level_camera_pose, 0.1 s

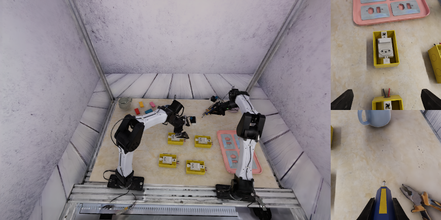R 328 771 655, -72 67 17, 24 1 97, 23. L 137 756 477, 70 71 -12, -16 -1 -99, 89. Camera 890, 0 76 65, 100 0 0
R582693414428567517524501597023 L534689369570571488484499401089

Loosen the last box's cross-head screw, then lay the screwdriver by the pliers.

R582698414428568516524502597020 L534689369570571487484499401090
